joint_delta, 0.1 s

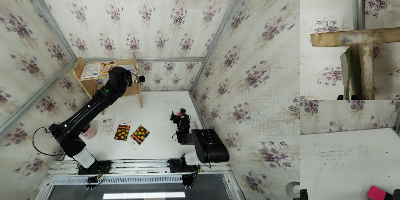R joints 1 89 12 64 6 3, 363 -317 113, 97 -9 -22, -10 -99 -3, 90. L joints -36 102 110 -16 -32 87, 475 69 446, 99 -7 -12, -12 3 -99, 5. Camera -61 -62 796, 64 -2 -76, -2 -100 1

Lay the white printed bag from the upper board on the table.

L501491497502501500495
